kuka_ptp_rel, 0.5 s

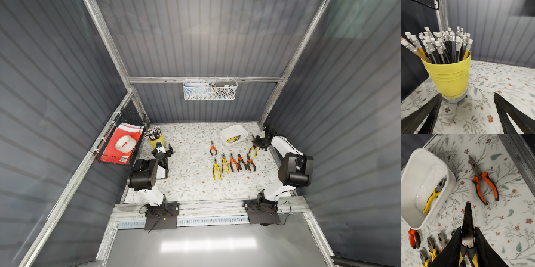R joints -14 96 70 -37 -7 19, 396 -374 118, 46 4 -89, -44 -86 -26, 22. L joints 1 99 19 70 -11 -3, 401 344 117, 96 21 -16, 22 -97 4, 89. Camera -119 76 884, 64 -2 -77, -4 -100 0

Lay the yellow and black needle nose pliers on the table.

R: PTP_REL {A1 -8.37, A2 -2.51, A3 -8.54, A4 -0.30, A5 -6.21, A6 -21.16}
R: GRIP(0.0)
